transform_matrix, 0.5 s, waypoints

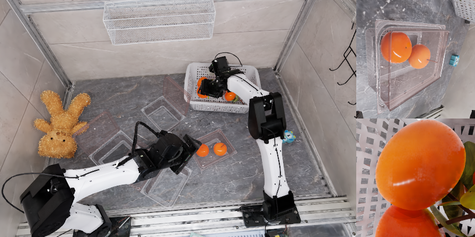R 557 -134 72, 42 39 -82, 0 -90 -43, 46. L 216 -36 138, 40 -65 -64, 34 -55 76, 92. Camera -126 24 889, 55 -2 -83, -7 -100 -2
right matrix: 0.909 0.000 0.417 0.557 -0.178 -0.904 0.388 -0.134 0.378 -0.427 -0.822 0.072; gripper: 0.046
left matrix: 0.852 0.340 0.398 0.216 0.523 -0.548 -0.653 -0.036 -0.004 0.764 -0.645 0.138; gripper: 0.092

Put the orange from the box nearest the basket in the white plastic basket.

right matrix: 0.913 0.008 0.408 0.556 -0.173 -0.899 0.403 -0.132 0.370 -0.439 -0.819 0.064; gripper: 0.043
left matrix: 0.851 0.339 0.400 0.216 0.525 -0.546 -0.653 -0.036 -0.003 0.766 -0.643 0.139
